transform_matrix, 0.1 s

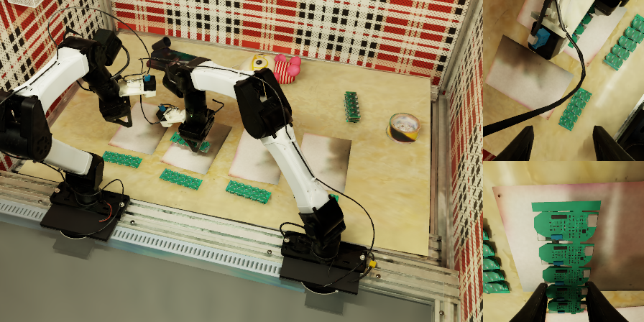R 241 88 48, 0 1 -100, 99 -11 0, 36. L 188 259 164, 25 -22 -94, -89 -44 -13, 58. Camera -705 -290 1068, 66 18 -73, 26 -97 0
right matrix: 0.108 0.994 -0.003 0.241 0.994 -0.108 0.012 0.088 0.012 -0.004 -1.000 0.048; gripper: 0.036
left matrix: 0.392 -0.886 0.246 0.188 -0.869 -0.445 -0.216 0.259 0.301 -0.129 -0.945 0.164; gripper: 0.058

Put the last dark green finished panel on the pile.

right matrix: 0.091 0.996 -0.015 0.237 0.996 -0.091 -0.017 0.085 -0.018 -0.013 -1.000 0.045; gripper: 0.026
left matrix: 0.405 -0.893 0.199 0.178 -0.874 -0.441 -0.202 0.261 0.268 -0.092 -0.959 0.161
